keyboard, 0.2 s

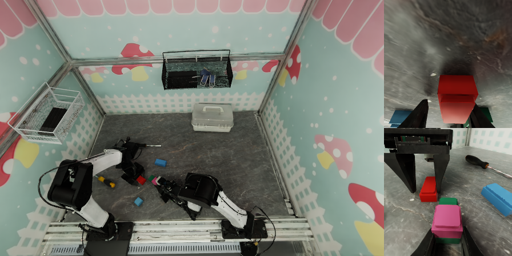R -191 879 312, -79 24 56, 58 0 82, 31. L -299 876 333, 19 97 -14, 56 1 83, 48. Camera 898, -1 79 62, 100 1 0

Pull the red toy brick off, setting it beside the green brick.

R> x31 L> d2 r33 s19
